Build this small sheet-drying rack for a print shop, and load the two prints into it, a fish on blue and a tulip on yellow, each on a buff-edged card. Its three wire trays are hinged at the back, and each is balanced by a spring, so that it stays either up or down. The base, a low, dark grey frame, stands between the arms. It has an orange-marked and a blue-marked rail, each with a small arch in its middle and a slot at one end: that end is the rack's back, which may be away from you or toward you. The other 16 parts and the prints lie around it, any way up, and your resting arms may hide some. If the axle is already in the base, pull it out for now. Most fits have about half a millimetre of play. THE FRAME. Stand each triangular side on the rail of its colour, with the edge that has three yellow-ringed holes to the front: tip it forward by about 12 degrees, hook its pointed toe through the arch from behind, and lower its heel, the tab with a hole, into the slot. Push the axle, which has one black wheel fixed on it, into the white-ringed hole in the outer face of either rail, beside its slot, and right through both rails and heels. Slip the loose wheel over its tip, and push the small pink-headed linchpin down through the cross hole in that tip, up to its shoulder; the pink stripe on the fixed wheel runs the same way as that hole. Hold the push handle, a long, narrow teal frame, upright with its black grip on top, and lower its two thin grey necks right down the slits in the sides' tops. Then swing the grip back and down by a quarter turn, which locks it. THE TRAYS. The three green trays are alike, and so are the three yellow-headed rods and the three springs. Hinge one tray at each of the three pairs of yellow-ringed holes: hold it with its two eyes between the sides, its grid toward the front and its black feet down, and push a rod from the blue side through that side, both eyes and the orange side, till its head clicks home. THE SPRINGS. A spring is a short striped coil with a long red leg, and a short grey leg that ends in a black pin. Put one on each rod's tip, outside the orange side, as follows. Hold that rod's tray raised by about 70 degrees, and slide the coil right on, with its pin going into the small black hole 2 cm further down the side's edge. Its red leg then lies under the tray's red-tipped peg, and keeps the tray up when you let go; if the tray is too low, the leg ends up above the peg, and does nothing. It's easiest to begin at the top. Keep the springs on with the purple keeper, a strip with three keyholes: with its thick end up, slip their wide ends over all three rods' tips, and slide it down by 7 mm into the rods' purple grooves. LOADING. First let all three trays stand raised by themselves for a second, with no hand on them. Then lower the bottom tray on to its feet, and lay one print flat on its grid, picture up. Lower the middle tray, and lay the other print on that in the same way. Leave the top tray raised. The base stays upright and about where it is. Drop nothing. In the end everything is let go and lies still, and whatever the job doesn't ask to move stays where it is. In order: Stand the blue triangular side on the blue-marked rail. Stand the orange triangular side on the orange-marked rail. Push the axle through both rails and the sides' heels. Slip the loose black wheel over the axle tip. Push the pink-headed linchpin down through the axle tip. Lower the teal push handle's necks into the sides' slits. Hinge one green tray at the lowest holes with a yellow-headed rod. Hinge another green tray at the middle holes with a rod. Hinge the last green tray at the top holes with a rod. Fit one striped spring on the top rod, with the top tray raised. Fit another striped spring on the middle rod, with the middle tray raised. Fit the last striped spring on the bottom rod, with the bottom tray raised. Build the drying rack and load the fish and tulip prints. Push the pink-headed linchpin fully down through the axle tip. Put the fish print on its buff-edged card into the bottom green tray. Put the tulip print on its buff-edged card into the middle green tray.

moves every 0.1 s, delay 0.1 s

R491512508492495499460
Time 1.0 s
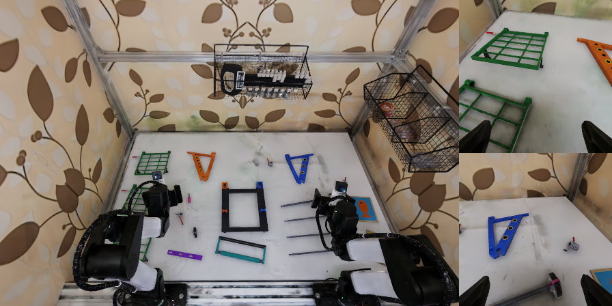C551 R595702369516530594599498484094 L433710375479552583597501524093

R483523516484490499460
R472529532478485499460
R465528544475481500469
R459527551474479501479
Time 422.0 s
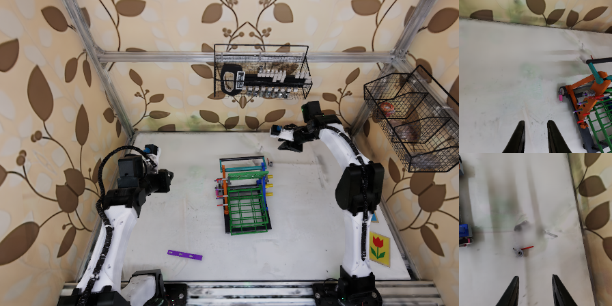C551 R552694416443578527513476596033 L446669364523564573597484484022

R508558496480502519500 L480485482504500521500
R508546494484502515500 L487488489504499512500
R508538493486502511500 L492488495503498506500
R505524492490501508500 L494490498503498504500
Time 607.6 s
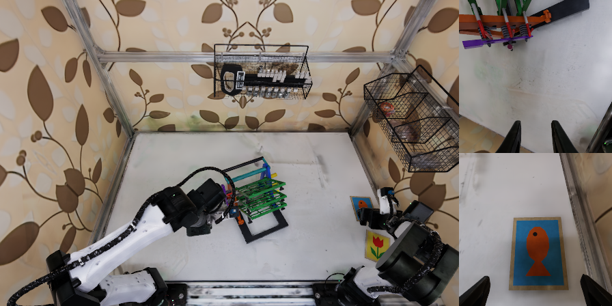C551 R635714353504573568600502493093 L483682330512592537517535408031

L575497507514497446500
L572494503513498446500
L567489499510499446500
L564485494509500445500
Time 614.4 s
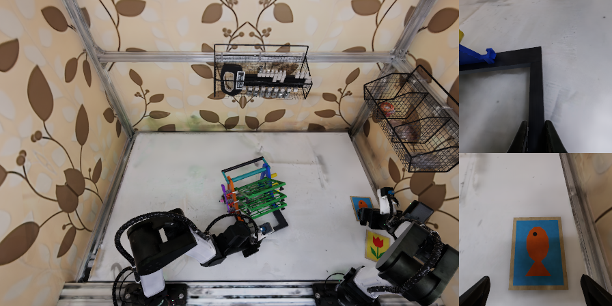C551 R635714353504573568600502493093 L531719333571557541538518409017

L499502499500500501495
L499502499500500501495
L499502499500500501505
L499502499
L499502500
L499502500
L499502500
L499502499
L499502499
L499502499
L497501499500502501500
L496501498500504501500
L493501497500506501500
L489501497500508501500
L486501497500509501500
L483501497501510502500
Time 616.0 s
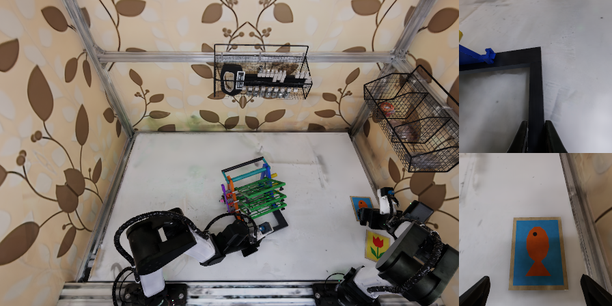C551 R635714353504573568600502493093 L530719333573556538535516408017

L482501498501509502500
L481502498502509502500
L481502498502509502500
L481502498502509502500
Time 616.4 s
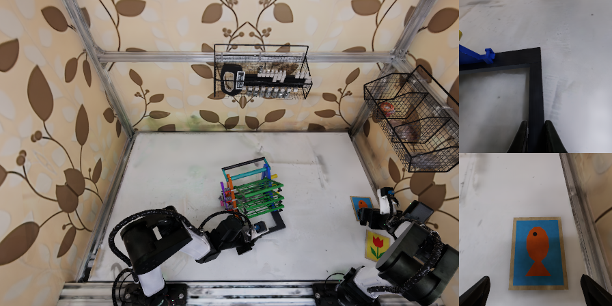C551 R635714353504573568600502493093 L527719333576556532528515405017

L481502499502508502500
L480502499502508503500
L480502499502508503500
L480502500502508503500
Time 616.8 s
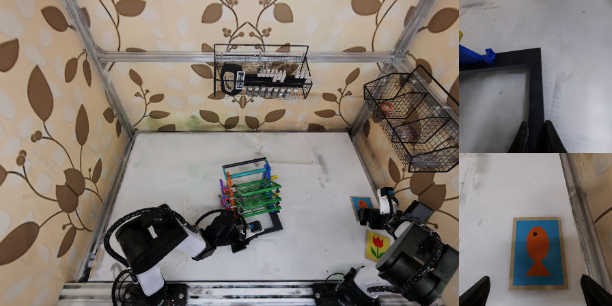C551 R635714353504573568600502493093 L523718333579556526521515404017

L480502499502508503500
L481502499502508502500
L481502499502508502500
L480503499503508502500
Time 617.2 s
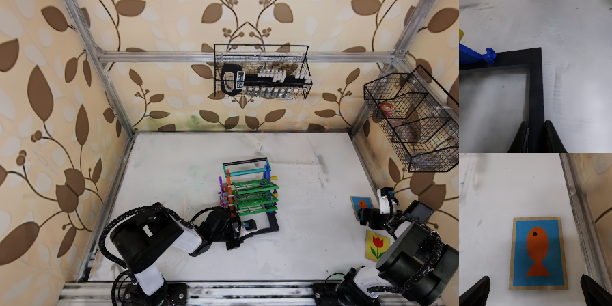C551 R635714353504573568600502493093 L520718334580556521515515402017

L480503500502507502500
L480503500502507502500
L480503501502507503500
L480503501502507503500
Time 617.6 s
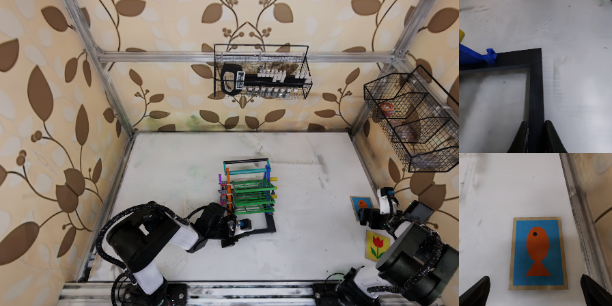C551 R635714353504573568600502493093 L516718335582555515508516402017

L484503501501505503500
L485503502501504503500
L486503503501503503500
L486503503501503503500
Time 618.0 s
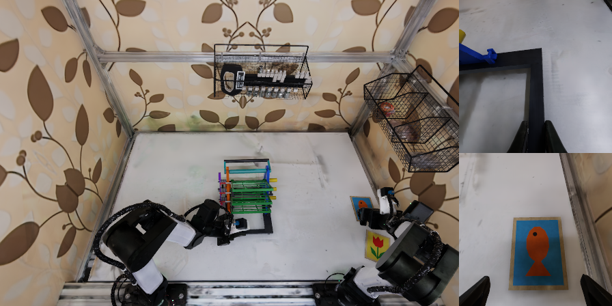C551 R635714353504573568600502493093 L514718335583555511503516401017

L486502504501501503500
L487502506502500503500
L488502506501499503500
L489502506501499503500
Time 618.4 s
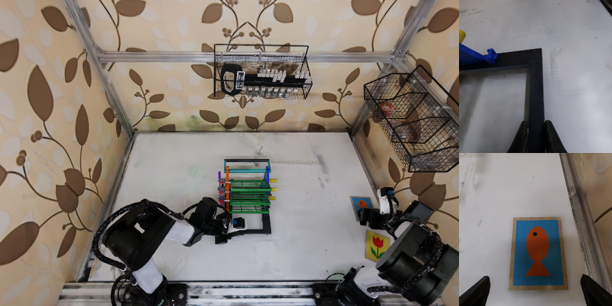C551 R635714353504573568600502493093 L512718336583555509500516401017

L490502505501498503500
L491502505501498503500
L492502505502497502500
L492502505502497503500
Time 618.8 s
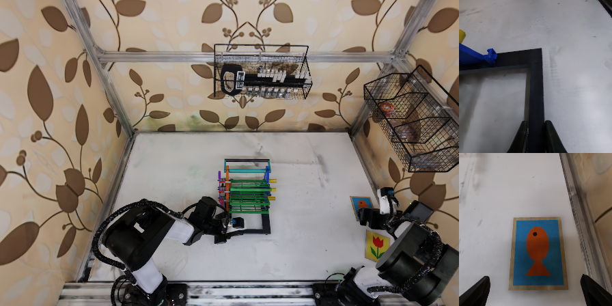C551 R635714353504573568600502493093 L512718336583555508500516401017

L492502505501497502500
L493502504501498502500
L494501504501498502500
L494501504501497502500
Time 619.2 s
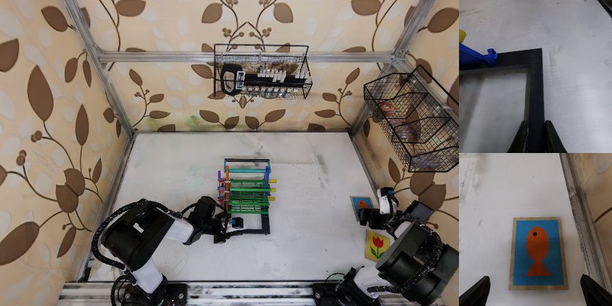C551 R635714353504573568600502493093 L511718336583555508499516401017

L494501504501497502500
L495501504501497502500
L497501502500498501515
L499501500500499500515
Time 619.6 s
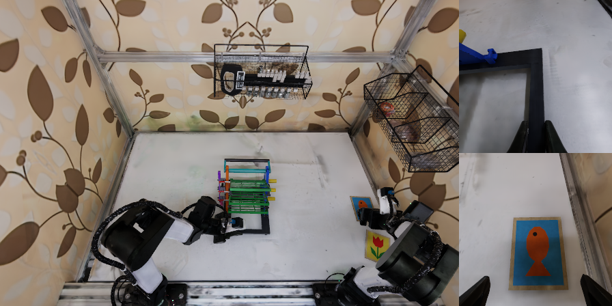C551 R635714353504573568600502493093 L511718336583555509500516401021

L500501499499499500510
L502501494
L502500494
L502501494
L502501494
L502501494
L502500494
L502500495
L501501495
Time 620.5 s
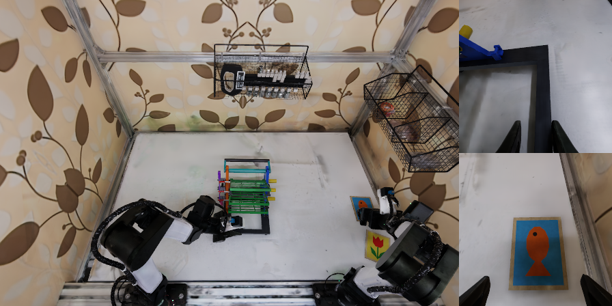C551 R635714353504573568600502493093 L510718337582555511502517401031

L501501495
L501500496
L500501497
hold
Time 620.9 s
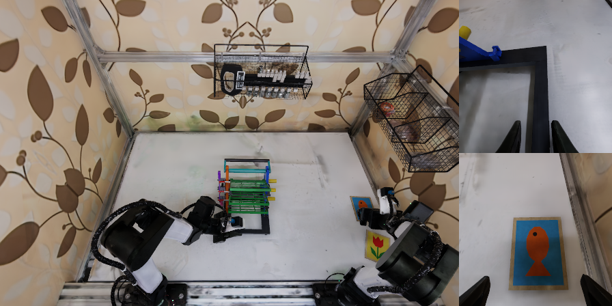C551 R635714353504573568600502493093 L511718337583555511501517401031

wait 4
L495500494498502501500
L490499489497502502500
L483497484495503503500
L479494482495505503500
L472490482495505502500
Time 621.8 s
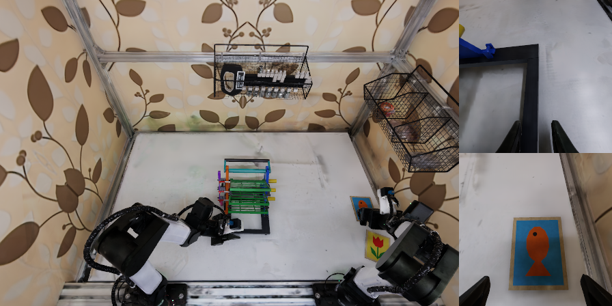C551 R635714353504573568600502493093 L507717334582557509501514401031

L468488477494507502500
L463482475494508501500
L461476476495508499500
L462471480496507497468
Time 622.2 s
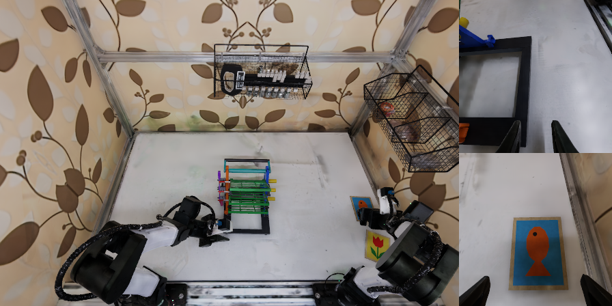C551 R635714353504573568600502493093 L496712329581559505499510401031

L465465485498506496468
L469464497497499495488
L472464507496493494500
L483475515491487492500
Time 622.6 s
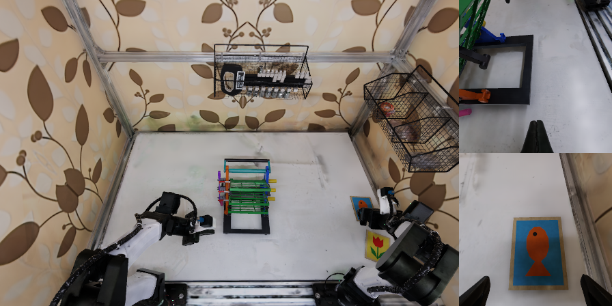C551 R635714353504573568600502493093 L484703330582557509505509401000

L492483521488482491500
L499490519485481491500
L501493519484480490500
L500496516484480490500
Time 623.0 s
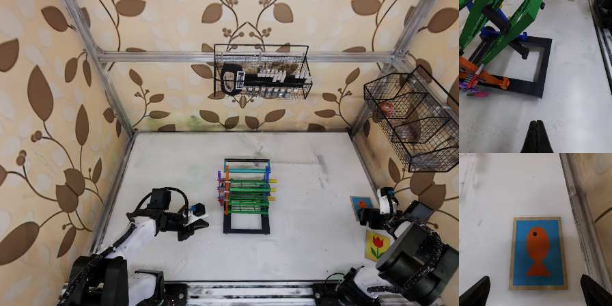C551 R635714353504573568600502493093 L481701335582554517523496403000

L499497516484480491500
L500496517484481491500
L500496518485481492500
L499497518485480492500
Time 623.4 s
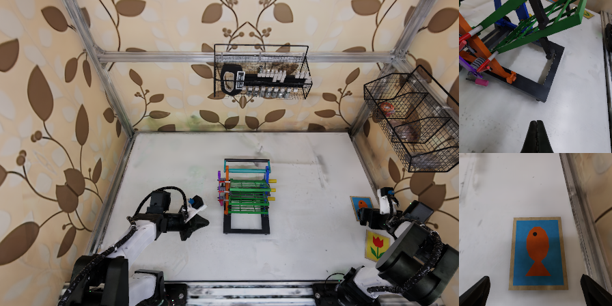C551 R635714353504573568600502493093 L481702338583552523539476411000

L498500518484480493500
L497500519485479494500
L496500520485479495500
L496502519485479495500
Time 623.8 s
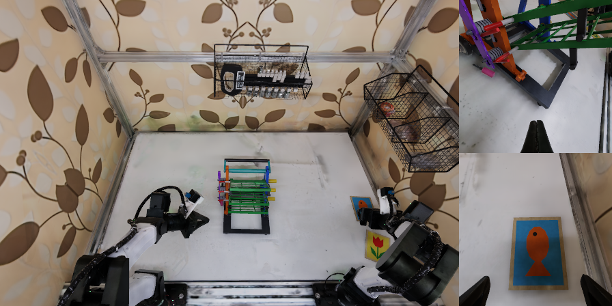C551 R635714353504573568600502493093 L481704340581551529553457427000

L497502519485479495500
L497503519485479495500
L497502519485479495500
L496502519485479495500
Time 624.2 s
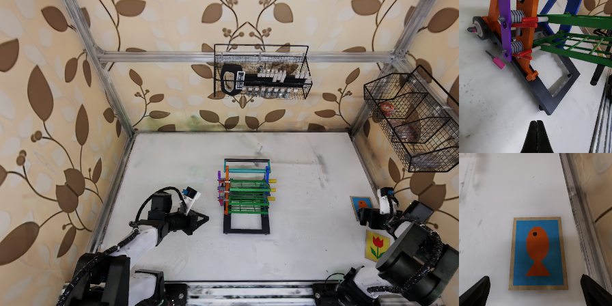C551 R635714353504573568600502493093 L480706343578553535563442448000

L496502519485479495500
L496503519485479495500
L496503519485479495500
L495503519486479496500
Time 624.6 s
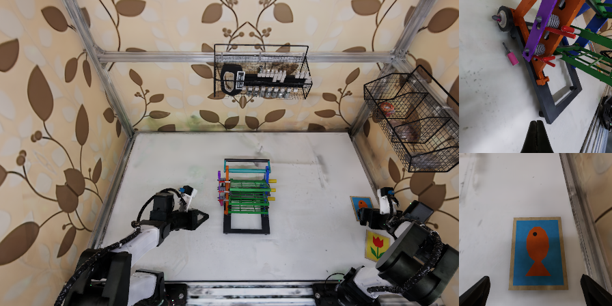C551 R635714353504573568600502493093 L480708346574556539567431472000

L495502519486479496500
L496501519486478496500
L496500521487478495500
L498497526490479495500
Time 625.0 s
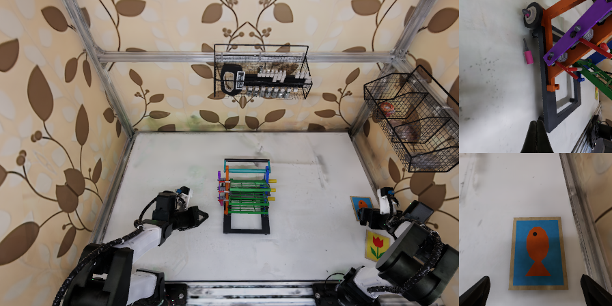C551 R635714353504573568600502493093 L479711347568560541567425499000

L499493532494480495500
L508495537501486496500
L517496541507491497500
L520500537508495499500
